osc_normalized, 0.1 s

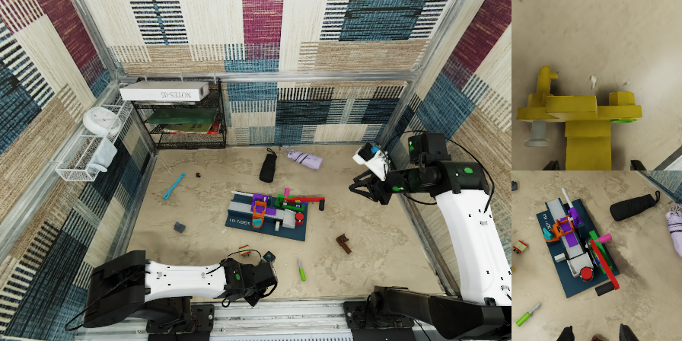R 271 -213 326, 44 59 -68, 79 -61 -2, 32. L 87 80 27, 22 -21 -95, -69 -73 0, 46. Camera -109 69 863, 63 0 -78, -2 -100 -1

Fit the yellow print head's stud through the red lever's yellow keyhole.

[0.000, 0.000, 0.000, 0.000, 0.000, 0.000, 0.27, 0.000, 0.004, -0.016, 0.000, 0.000, 0.000, 0.00]
